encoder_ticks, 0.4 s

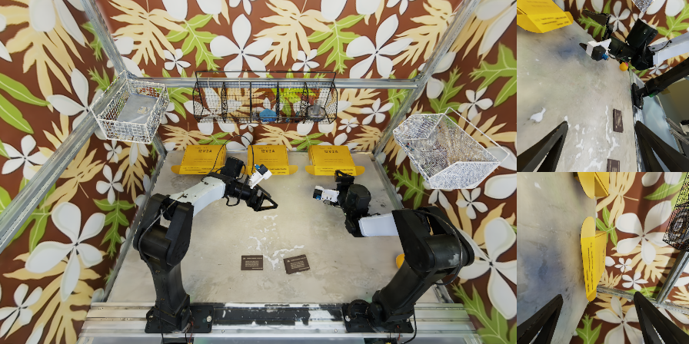R joints 7 104 36 52 6 -89, 462 -267 108, 96 1 -29, 29 2 96, 92. L joints -21 111 77 -26 62 15, 346 17 150, -10 -91 -41, -77 -19 61, 91. Camera -50 64 802, 63 0 -77, 0 -100 0
2129,3236,2462,2636,2118,1035,92,1815,3314,2920,1755,2755,2223,91

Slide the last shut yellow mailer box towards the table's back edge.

2138,3211,2447,2634,2136,1046,92,1815,3314,2920,1755,2755,2223,92
